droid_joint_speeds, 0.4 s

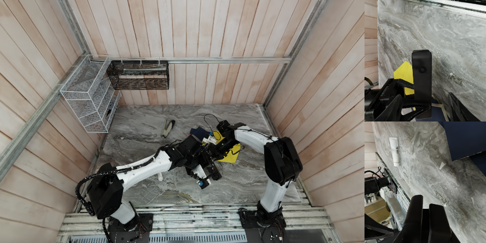R joints 22 106 74 -58 -46 -1, 262 -72 91, -28 67 -69, 24 -65 -72, 40. L joints -52 89 66 -32 21 103, 193 -47 144, 4 -64 -77, -29 73 -62, 60. Camera -126 63 876, 64 -1 -77, -2 -100 -1

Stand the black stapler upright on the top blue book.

[-0.01, -0.01, -0.03, 0.03, -0.02, 0.01, 0.64, 0.00, 0.00, 0.00, 0.00, 0.00, 0.00, 0.35]
